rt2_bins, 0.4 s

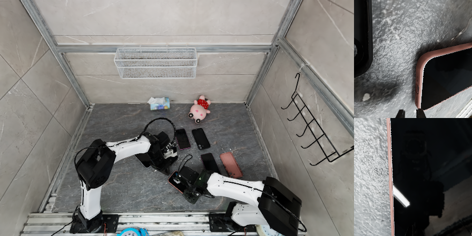R 121 -127 25, 11 14 -98, 79 -62 0, 0. L 220 -6 34, -32 -36 -88, -52 -70 48, 13. Camera -117 -57 888, 64 -1 -77, -1 -100 0

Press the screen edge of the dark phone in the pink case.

0 131 135 136 138 123 127 255 128 128 128 128 128 128 222
